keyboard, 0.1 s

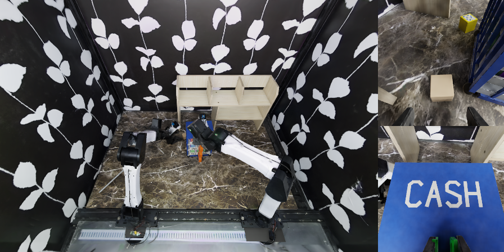R 70 658 484, -5 70 71, 100 0 7, 24. L -62 843 614, 80 51 32, 37 0 -93, 58. Camera 883, 1 77 64, 100 -1 0

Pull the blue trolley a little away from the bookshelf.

R> r1 s2 x17
